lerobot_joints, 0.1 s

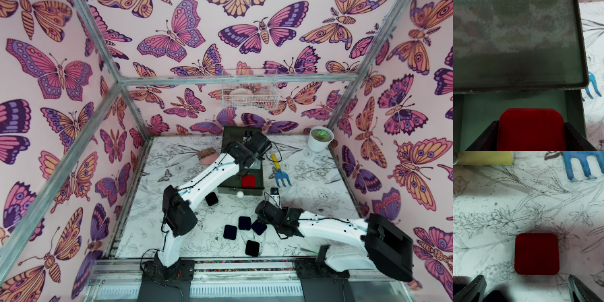R joints 56 77 35 -24 30 52, 220 -126 61, 60 1 -80, -3 -100 -3, 83. L joints -48 117 121 -64 -21 -35, 375 -24 240, 58 -11 -81, -14 -99 4, 60. Camera -105 61 898, 63 0 -78, -1 -100 -2
{"right_j1.pos": 56.3, "right_j2.pos": 77.3, "right_j3.pos": 34.7, "right_j4.pos": -24.2, "right_j5.pos": 30.5, "right_j6.pos": 51.9, "right_grip.pos": 90, "left_j1.pos": -47.8, "left_j2.pos": 116.7, "left_j3.pos": 120.6, "left_j4.pos": -64.1, "left_j5.pos": -20.9, "left_j6.pos": -34.9, "left_grip.pos": 64}

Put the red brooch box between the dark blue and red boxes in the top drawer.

{"right_j1.pos": 55.5, "right_j2.pos": 76.9, "right_j3.pos": 33.6, "right_j4.pos": -24.4, "right_j5.pos": 30.1, "right_j6.pos": 51.0, "right_grip.pos": 91, "left_j1.pos": -48.2, "left_j2.pos": 118.3, "left_j3.pos": 121.1, "left_j4.pos": -64.8, "left_j5.pos": -23.6, "left_j6.pos": -36.3, "left_grip.pos": 19}
